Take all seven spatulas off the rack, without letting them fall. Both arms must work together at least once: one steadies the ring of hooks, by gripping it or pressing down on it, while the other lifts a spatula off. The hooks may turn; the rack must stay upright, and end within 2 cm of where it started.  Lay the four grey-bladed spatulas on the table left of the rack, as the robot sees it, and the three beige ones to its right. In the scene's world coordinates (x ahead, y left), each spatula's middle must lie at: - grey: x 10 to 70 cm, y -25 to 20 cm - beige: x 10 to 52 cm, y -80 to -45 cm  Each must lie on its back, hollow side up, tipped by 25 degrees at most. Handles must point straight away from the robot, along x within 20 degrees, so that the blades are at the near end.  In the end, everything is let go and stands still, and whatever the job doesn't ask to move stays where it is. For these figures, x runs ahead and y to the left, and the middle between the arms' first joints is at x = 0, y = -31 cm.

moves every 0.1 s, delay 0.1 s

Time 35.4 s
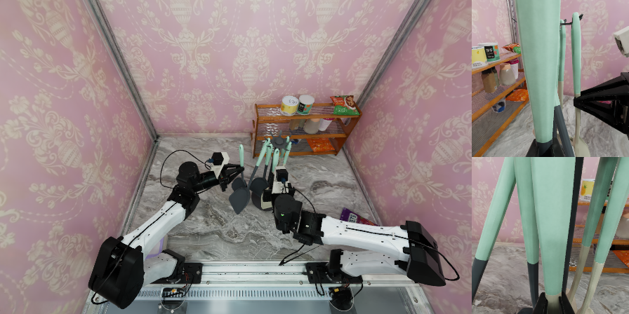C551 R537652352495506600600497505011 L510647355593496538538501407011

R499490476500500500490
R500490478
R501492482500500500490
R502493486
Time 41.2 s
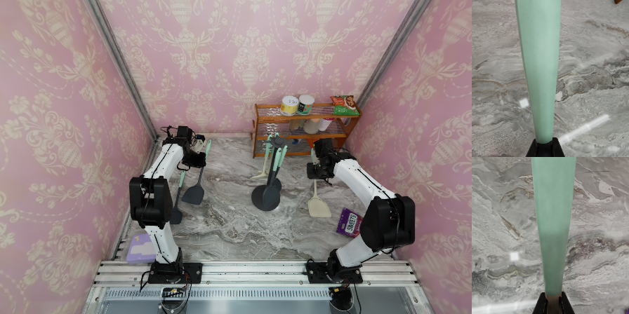C551 R594694379513592538599490492011 L464693392531590531593478470011

R517537509481497499490 L481539495478491510491
R518541507480497500490 L480543494477490510491
R517541503480497500490 L480543491477489510491
R516539502480497501490 L481541489478489510491
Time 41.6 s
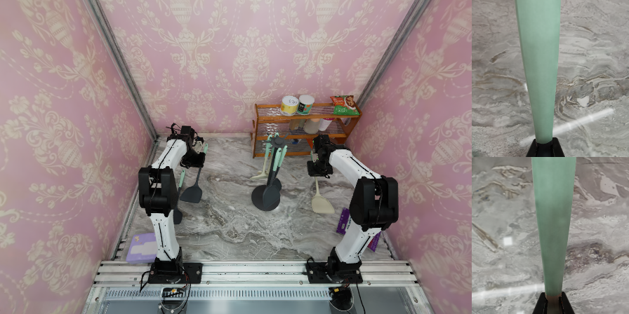C551 R600703386515596524599486493011 L459703397520596521597484480011

R510530496484497501490 L486530484481492507491
R508527492485497501490 L489526482482493507491
R506524491486498502490 L491523482483493506491
R508526493486498502490 L492524483484493506491
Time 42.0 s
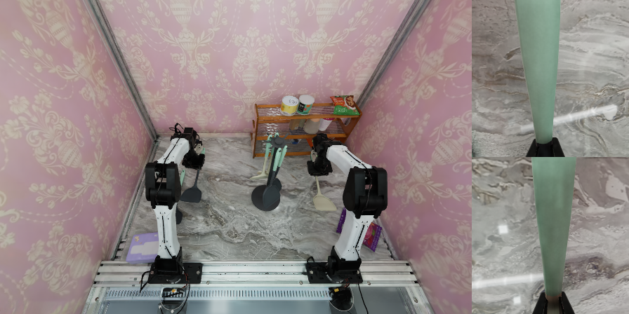C551 R603710389516598514599484496011 L455711399512598513599489488011

R508527492486499502490 L493526481483493505491
R507525489486499502490 L495524479484494505491
R504520488488499502490 L496518479486496504491
R503519487489498502490 L498516479486496504491
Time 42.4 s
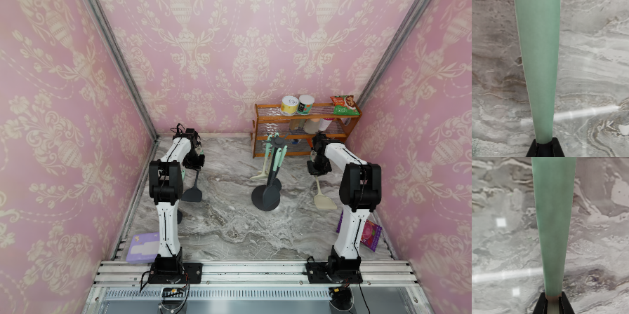C551 R605714391517598508599484497011 L453716400508599508600493494011

R504519486488498502490 L499516480486496504491
R504521487488498502490 L499518480486496504491
R505523487487499502490 L499520477485496504491
R504520485488499502490 L499517476485497503491
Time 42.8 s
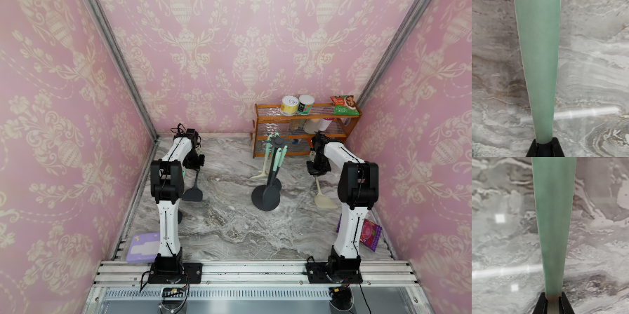C551 R605716392517598505599483499011 L452717401506600507600495498011

R503517485489499502490 L500513478487498502491
R502514485491499502490 L501510478488499502491
R502512486491499502490 L501509477488499502491
R502513486492499502490 L501509478488499502491
